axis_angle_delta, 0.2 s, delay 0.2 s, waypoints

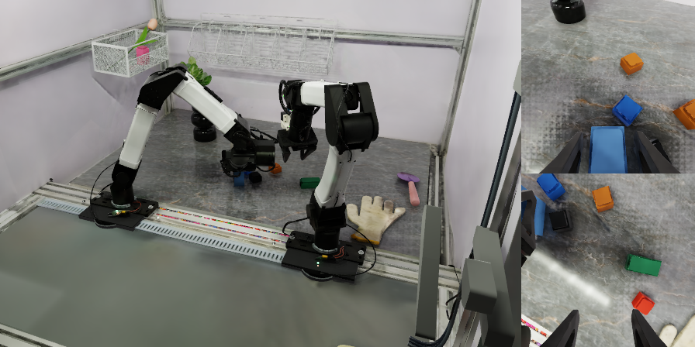R 223 -151 133, 28 19 -94, 57 -82 1, 52. L 257 41 60, 74 34 -58, 42 -91 0, 52. Camera -901 -447 735, 82 29 -49, 33 -94 0

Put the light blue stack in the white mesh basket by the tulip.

right position: 0.0 0.0 0.0; rotation: 0.40 -0.84 0.38 0.7; gripper: 5.2
left position: 0.2 0.1 -0.1; rotation: -0.42 0.83 0.36 1.2; gripper: 5.3
